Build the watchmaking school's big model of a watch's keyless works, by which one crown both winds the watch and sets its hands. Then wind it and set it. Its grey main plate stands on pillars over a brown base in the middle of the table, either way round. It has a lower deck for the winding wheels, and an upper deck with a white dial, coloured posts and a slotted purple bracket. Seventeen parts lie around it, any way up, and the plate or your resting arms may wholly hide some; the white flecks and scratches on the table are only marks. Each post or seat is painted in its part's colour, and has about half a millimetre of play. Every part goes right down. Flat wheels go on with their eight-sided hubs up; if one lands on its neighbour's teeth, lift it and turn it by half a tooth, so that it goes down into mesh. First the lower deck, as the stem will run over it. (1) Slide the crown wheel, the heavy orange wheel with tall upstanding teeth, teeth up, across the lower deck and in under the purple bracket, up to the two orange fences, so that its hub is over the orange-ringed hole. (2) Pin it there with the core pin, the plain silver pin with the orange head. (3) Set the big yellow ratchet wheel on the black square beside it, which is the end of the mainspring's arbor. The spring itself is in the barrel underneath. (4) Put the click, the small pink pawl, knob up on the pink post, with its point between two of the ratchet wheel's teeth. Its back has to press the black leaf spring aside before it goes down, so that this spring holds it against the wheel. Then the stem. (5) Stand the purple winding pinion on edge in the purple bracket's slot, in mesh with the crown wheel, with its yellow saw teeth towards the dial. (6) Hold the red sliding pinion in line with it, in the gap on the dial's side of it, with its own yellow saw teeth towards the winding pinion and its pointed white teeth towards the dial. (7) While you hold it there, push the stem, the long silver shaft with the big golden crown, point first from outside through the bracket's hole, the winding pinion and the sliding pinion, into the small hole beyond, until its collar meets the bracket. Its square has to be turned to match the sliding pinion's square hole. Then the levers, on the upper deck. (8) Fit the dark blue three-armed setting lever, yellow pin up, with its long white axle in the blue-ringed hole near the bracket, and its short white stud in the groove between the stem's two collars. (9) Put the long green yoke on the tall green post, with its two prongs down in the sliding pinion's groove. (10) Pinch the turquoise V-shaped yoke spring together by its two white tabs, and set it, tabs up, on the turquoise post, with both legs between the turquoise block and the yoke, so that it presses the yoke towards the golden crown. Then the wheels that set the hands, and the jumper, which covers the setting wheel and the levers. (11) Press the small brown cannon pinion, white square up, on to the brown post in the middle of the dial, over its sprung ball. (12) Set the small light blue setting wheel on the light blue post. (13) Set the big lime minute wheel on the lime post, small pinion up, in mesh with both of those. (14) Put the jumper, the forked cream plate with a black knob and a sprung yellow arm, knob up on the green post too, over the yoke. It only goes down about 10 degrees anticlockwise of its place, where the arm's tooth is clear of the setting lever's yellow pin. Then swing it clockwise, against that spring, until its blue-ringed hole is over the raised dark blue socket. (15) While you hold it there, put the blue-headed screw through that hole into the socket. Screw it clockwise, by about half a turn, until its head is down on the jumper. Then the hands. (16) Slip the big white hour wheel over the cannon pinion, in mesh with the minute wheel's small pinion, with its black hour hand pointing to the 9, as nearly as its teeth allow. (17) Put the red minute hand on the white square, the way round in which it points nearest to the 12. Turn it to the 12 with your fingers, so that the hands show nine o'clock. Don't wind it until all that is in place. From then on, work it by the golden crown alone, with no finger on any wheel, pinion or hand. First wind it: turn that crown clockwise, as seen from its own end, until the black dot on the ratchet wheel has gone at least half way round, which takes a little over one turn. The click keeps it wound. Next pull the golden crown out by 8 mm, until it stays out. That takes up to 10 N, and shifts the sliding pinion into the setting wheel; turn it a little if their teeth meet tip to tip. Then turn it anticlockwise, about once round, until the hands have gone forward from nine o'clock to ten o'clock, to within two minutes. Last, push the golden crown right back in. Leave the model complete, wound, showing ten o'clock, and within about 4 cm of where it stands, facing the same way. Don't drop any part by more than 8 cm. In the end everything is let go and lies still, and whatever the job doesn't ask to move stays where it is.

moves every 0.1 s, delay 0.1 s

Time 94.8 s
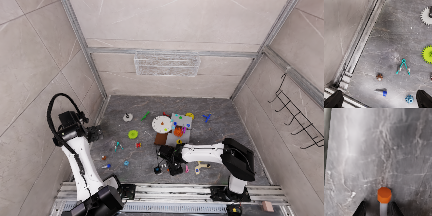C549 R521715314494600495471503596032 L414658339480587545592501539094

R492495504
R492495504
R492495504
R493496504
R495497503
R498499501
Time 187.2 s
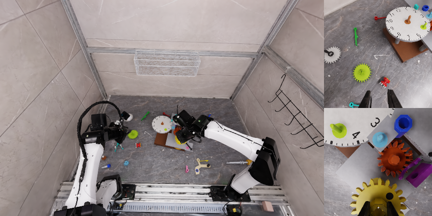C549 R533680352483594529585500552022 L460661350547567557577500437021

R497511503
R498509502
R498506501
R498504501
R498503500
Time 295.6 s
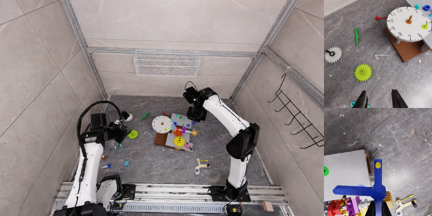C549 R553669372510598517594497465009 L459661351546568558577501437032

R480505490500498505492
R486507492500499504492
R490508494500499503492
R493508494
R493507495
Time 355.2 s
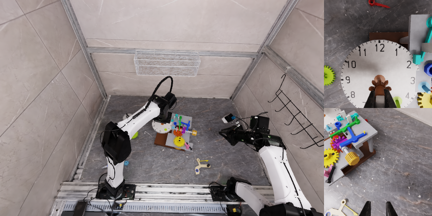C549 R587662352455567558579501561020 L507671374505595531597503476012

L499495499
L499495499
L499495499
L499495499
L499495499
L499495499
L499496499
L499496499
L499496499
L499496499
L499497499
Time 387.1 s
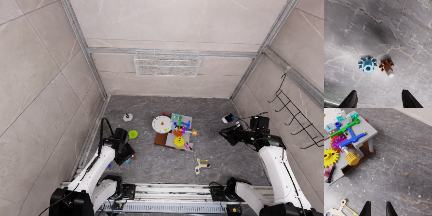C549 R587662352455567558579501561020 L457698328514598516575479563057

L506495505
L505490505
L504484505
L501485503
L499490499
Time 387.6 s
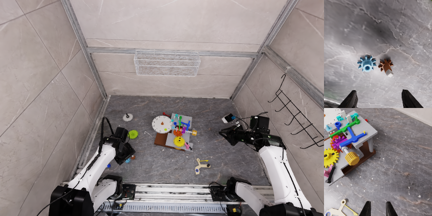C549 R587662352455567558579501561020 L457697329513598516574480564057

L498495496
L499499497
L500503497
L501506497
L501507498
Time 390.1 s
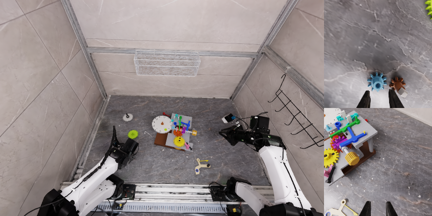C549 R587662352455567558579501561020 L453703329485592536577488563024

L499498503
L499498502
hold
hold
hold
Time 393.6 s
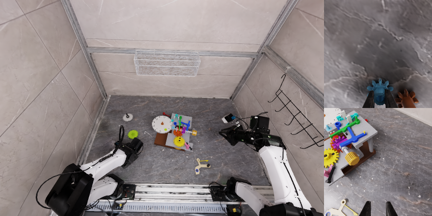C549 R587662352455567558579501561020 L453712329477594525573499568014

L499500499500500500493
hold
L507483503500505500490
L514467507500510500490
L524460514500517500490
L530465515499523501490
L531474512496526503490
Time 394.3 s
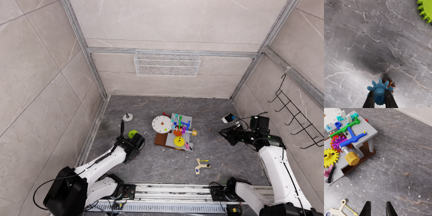C549 R587662352455567558579501561020 L460700335483593531580494560014

L531479511495528504490
L533478514496528504490
L534476516498529503490
L536476517498529503490
L536476517498530503490
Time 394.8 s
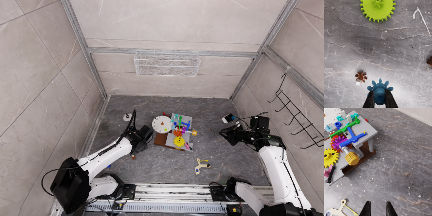C549 R587662352455567558579501561020 L475689342492594534595497530014

L537476517498530503490
L537476517499530503490
L537476516499531502490
L538477516499531502490
L539477516499531502490
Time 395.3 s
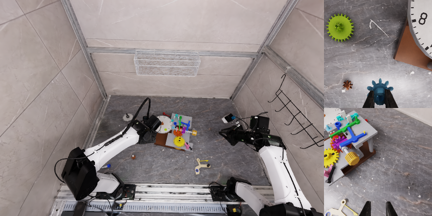C549 R587662352455567558579501561020 L488678350503594535600498497014

L541476516499531502490
L541476516499531502490
L540476515499531502490
L540479515500531502490
L540482514500531502490
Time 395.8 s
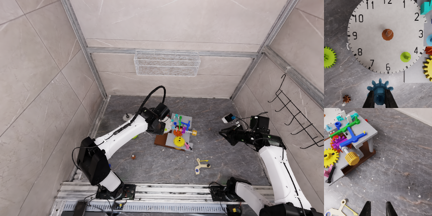C549 R587662352455567558579501561020 L503667359513594533594499465014

L530489508499524502490
L532494509499524502490
L535497511499525502490
L532498510500521501490
L531503509500521500490
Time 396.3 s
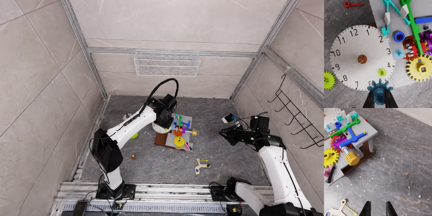C549 R587662352455567558579501561020 L513664365519594528583500444014

L528506507500520500490
L530506509501519499490
L528506508501517499490
L522508505501513499490
L519508503502511499490
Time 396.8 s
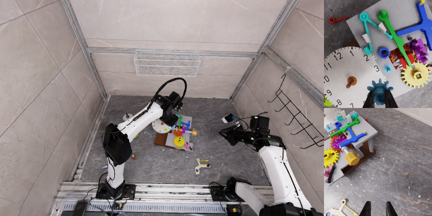C549 R587662352455567558579501561020 L519667368522595524574500432014

L516508502502509498490
L517509503502508498490
L517511503502507498490
L517514503501506498490
L517515503501506498490
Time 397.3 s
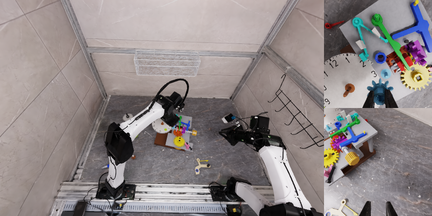C549 R587662352455567558579501561020 L521669368523595523570501429014

L515513502501506498490
L513511501501505499490
L512509501501505499490
L512508500501504499490
L512508500501504498490
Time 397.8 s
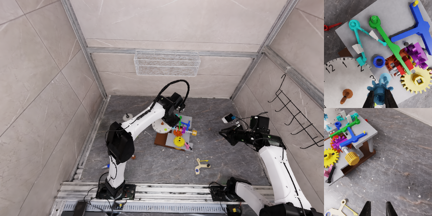C549 R587662352455567558579501561020 L521670369523595523569501428014

L512507500501504498490
L510507500501504499490
L507504501
L503502501
hold
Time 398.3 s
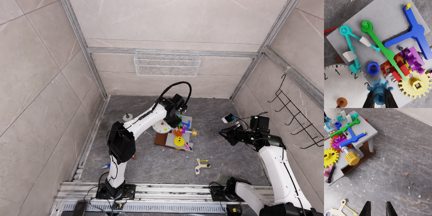C549 R587662352455567558579501561020 L524672369525594523566501425014

hold
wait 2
L497501498499498500490
L496502495499497500490
L496501496
L498496497
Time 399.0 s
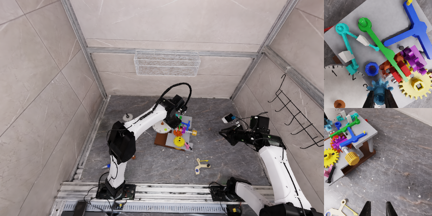C549 R587662352455567558579501561020 L523675368523595521566500425014

L500492499501498499490
L500491500501498499490
L499491500501498499490
L499491500501498499490
L500491500
L500492499
L500492500
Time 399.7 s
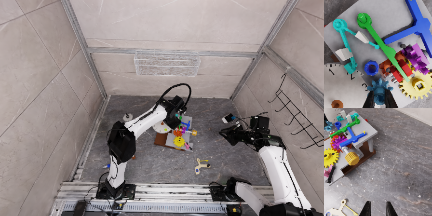C549 R587662352455567558579501561020 L524675368523595521567500426014

L499493500
L499494500
L498495500
L499496500
L499497500
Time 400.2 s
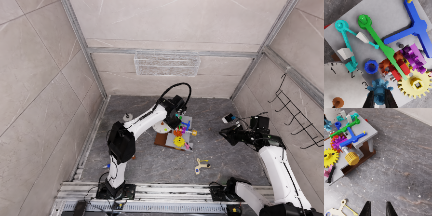C549 R587662352455567558579501561020 L524673367524595522568500426014

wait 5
L498501501500499500490
L497500503
L497501503
L497503503
L498504502
L498506502499499501490
L498507502
L498508502
L498508502
L498508502
L498508502
L498508502
L498508502
L498508501
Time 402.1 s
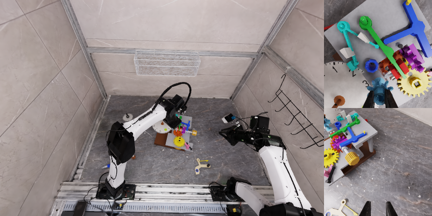C549 R587662352455567558579501561020 L523673367524595522568500426014

L499507502
L500504502
L500503503
L500503502
L500503501
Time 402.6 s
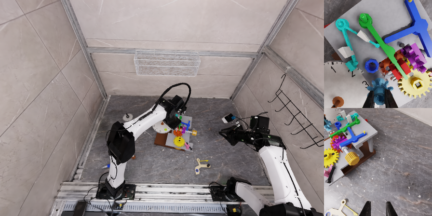C549 R587662352455567558579501561020 L523674368524595522568500427014

L500503500
L500503500
L500503500
L500503500
L500502500
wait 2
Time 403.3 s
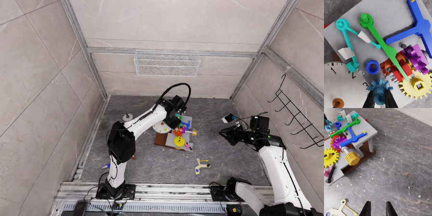C549 R587662352455567558579501561020 L523674368523595522568500427014

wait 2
L501502499
L501505498502501499490
L502507497502502499490
L502508498503502499490
L502502498503502499490
L502502498
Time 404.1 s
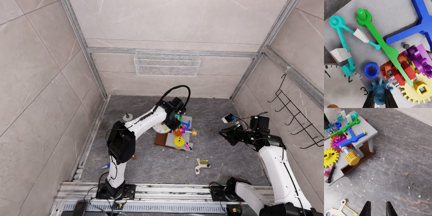C549 R587662352455567558579501561020 L523677368524594522568500427014

L501501498
L501501498
L501501498
L501501498
L501501498
L501501498
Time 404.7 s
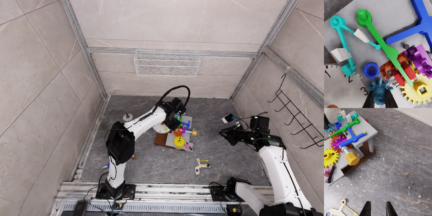C549 R587662352455567558579501561020 L523677368525594523568500427014

hold
hold
hold
hold
hold
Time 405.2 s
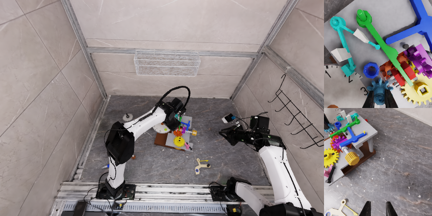C549 R587662352455567558579501561020 L523677368525594524568501426014

hold
hold
L500501499499500500514
L500501499499500500510
L500501499499500500508
hold
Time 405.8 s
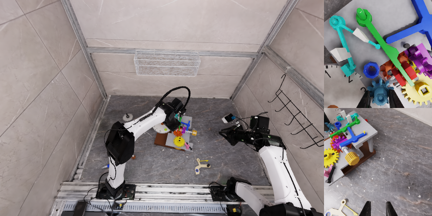C549 R587662352455567558579501561020 L523678368524594524568501426024

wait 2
L501496499
L500492500
L500478500
L500465500
L487463502501498499500
L470470501500497500500
L457480499499496502500
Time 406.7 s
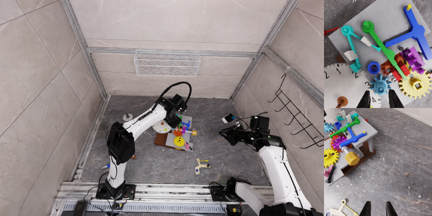C549 R587662352455567558579501561020 L522672368523594523568502426024

L448480500500496501510
L448480499501496500510
L452483498501497499506
L456490499501498499500
L457497499501498499500
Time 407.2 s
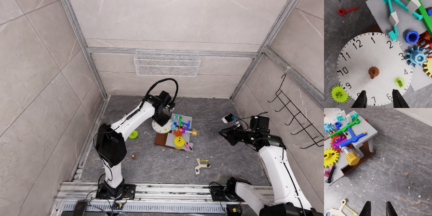C549 R587662352455567558579501561020 L500671370517596522573503432034

L459499500
L461499503503498498500
L462498506505498497500
L464499506505498497500
L464501506505499497500
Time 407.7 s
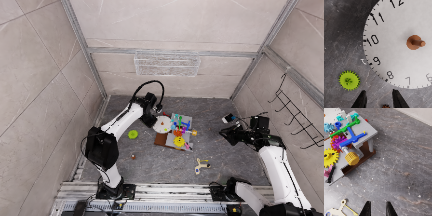C549 R587662352455567558579501561020 L484676370513597520576503435034

L465503507506499497500
L466504507506499498500
L468507508506499498500
L469509509506499498500
L471511509506499498500
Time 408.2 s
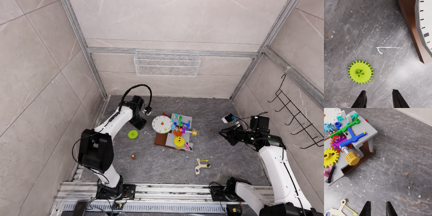C549 R587662352455567558579501561020 L468686370510597520579504439034

L473512509506498498500
L477510510507499498500
L481508510507499498500
L485506510507499498500
L490501510506500498500
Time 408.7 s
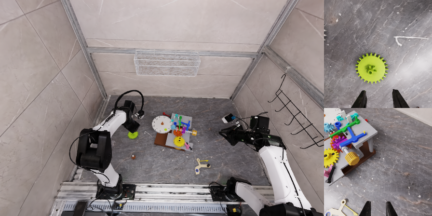C549 R587662352455567558579501561020 L459693371509597521581505441034

L493501509506500498500
L495501509505500498500
L495503506504499498500
L496503506503499498500
L495503506503499498500
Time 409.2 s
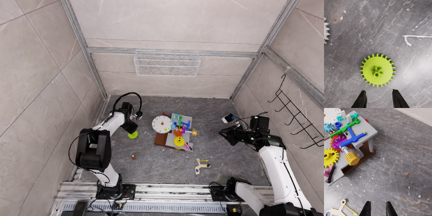C549 R587662352455567558579501561020 L456696372509597524581507442034

L495504506503499498500
L495505505502499498500
L497504505502499498500
L498501505502500498500
L499498505502500497500
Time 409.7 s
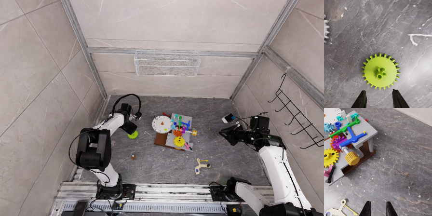C549 R587662352455567558579501561020 L455699372508597524581508442034

L499497504502499497500
L499498504501499497500
L500498504
L500498503
L500497503
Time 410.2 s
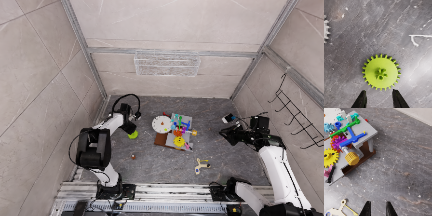C549 R587662352455567558579501561020 L455699373510597524581506442034

L501497503
L500497502
L500497502
L500497502
L500497502
L500497502
L500498502
L500498502
L500498502
L500498501
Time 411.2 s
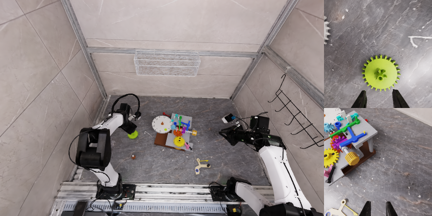C549 R587662352455567558579501561020 L455698373511596525581506442034

hold
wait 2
L499510500498500501500
L498517500496500501500
L497521500494500501500
L497521499494500501500
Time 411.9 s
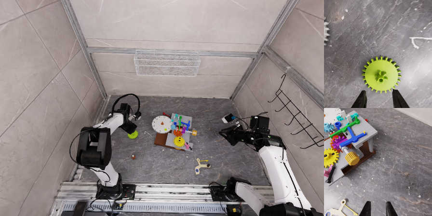C549 R587662352455567558579501561020 L455701373511597522581504442034

L498517500495501501500
L498511501497501501500
L498510501497501501500
L498510500497501501500
L498512499497501501500
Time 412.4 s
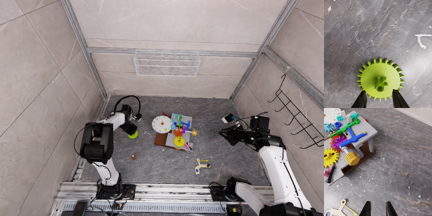C549 R587662352455567558579501561020 L455706373510598517581501442034

L498511499497501501500
L498510498497501501500
L498510498497501501500
L498507499
L498506499
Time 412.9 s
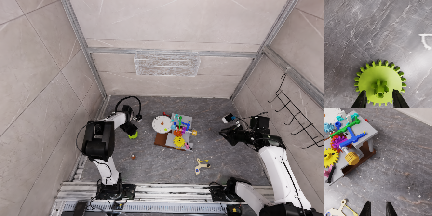C549 R587662352455567558579501561020 L455709373510598515581500442034

L498504499
L498504498
L498504498
L498504498
L498504498
L499502498
L499501499
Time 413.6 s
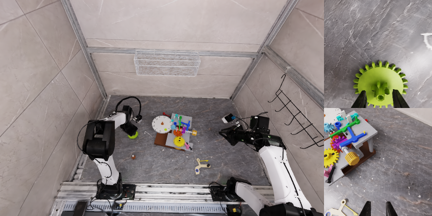C549 R587662352455567558579501561020 L454709373510599514581500441034

hold
hold
L499501499499500501466
L499501499499500500466
L500500499499500500487
L500500499500500500491
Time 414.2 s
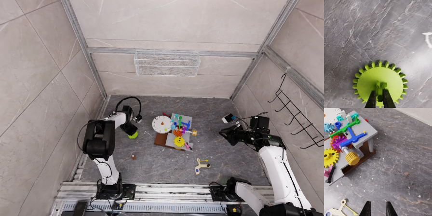C549 R587662352455567558579501561020 L454709373510599514581500441010

L500500499499500500491
L500500499499499500491
L503484496500500500491
L506469493
L511456487500501500491
L516446483502502500491
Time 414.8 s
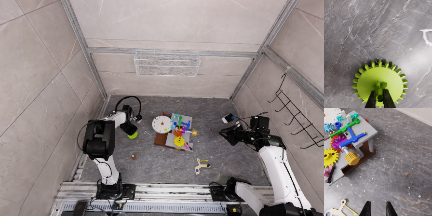C549 R587662352455567558579501561020 L455703372509599513580500440010

L521446477
L523450472500502499491
L522454470
L522454471498501499491
L525455473
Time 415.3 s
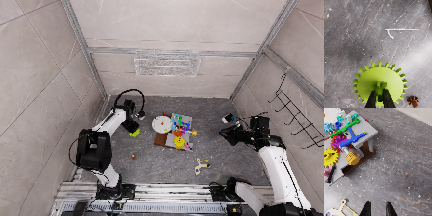C549 R587662352455567558579501561020 L462687365510599514577501437010

L528455474499500500491
L532459476499500500491
L534461478
L535464481499499500491
L536465483
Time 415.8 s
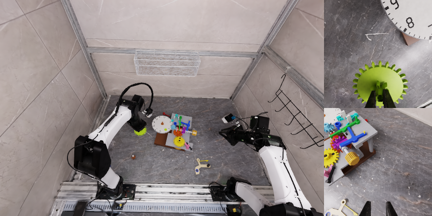C549 R587662352455567558579501561020 L477669359511598514574501432010

L537469485499498500491
L538473487497498500491
L538481491497498501491
L539485495497498501491
L527492495497497501491
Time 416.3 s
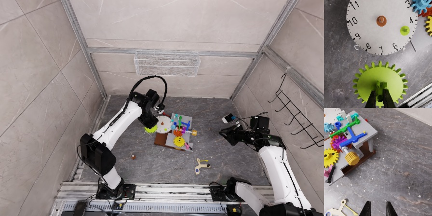C549 R587662352455567558579501561020 L493660357513598514571501430010

L526499501498497501491
L527504506498498501491
L525503507
L526507508
L521508507
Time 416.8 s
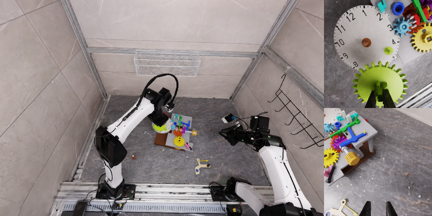C549 R587662352455567558579501561020 L504662361512599512571500430010

L521508508501499499491
L520507508
L516507506
L513506506502499498491
L510506504
